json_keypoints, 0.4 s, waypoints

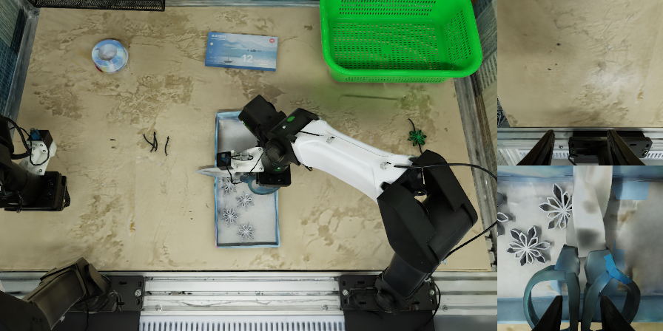R 253 -49 46, 0 17 -99, 100 2 0, 35. L 171 375 127, -1 0 -100, 0 -100 0, 54. Camera 1 -2 870, 31 -1 -95, 0 -100 1
{"right": {"points": [253.8, -69.3, 164.2, 226.2, -49.8, 45.9, 280.7, -48.8, 45.9]}, "left": {"points": [172.2, 375.4, 246.9, 171.0, 338.2, 127.0, 171.2, 412.5, 126.9]}}

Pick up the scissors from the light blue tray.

{"right": {"points": [252.1, -76.9, 190.2, 224.6, -57.6, 71.8, 278.7, -57.1, 71.7]}, "left": {"points": [172.2, 375.4, 246.9, 170.9, 338.1, 127.0, 171.1, 412.6, 126.9]}}
